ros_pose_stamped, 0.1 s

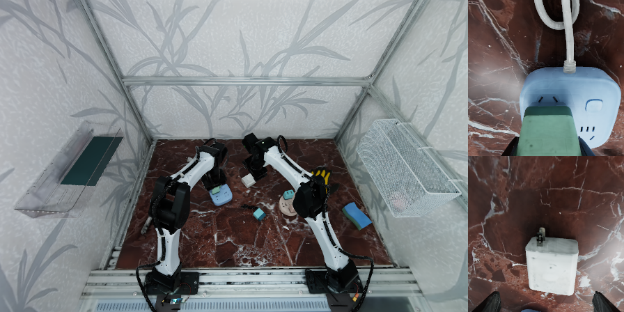R 442 -21 79, 15 10 -98, -82 -55 -18, 72. L 363 158 77, -2 0 -100, 43 -90 0, 40. Camera -80 77 864, 63 -1 -78, -1 -100 1
right_pose: {position: {x: 0.4422, y: -0.0207, z: 0.0788}, orientation: {x: -0.879, y: 0.468, z: -0.044, w: 0.081}}
right_gripper: {position: 0.0717}
left_pose: {position: {x: 0.3633, y: 0.1575, z: 0.0773}, orientation: {x: -0.975, y: -0.222, z: 0.009, w: 0.000}}
left_gripper: {position: 0.0398}

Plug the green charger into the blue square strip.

right_pose: {position: {x: 0.4422, y: -0.0207, z: 0.0789}, orientation: {x: -0.879, y: 0.468, z: -0.045, w: 0.081}}
right_gripper: {position: 0.0725}
left_pose: {position: {x: 0.3579, y: 0.1599, z: 0.0581}, orientation: {x: -0.975, y: -0.222, z: 0.027, w: 0.015}}
left_gripper: {position: 0.0272}
